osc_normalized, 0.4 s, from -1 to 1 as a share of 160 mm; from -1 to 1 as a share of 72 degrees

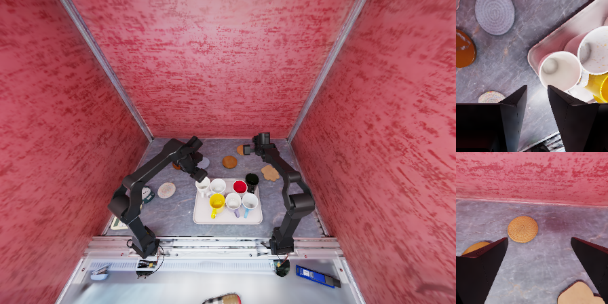R 518 -245 150, 76 7 -64, 9 -100 0, 86. L 310 121 165, 8 -5 -100, -58 -81 -1, 27. Camera -52 -60 795, 64 -1 -77, 0 -100 1

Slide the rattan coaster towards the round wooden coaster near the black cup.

[0.496, 0.187, -0.366, 0.000, -0.004, 0.030, -1.00, -0.002, -0.028, -0.019, 0.000, 0.019, -0.011, 0.38]
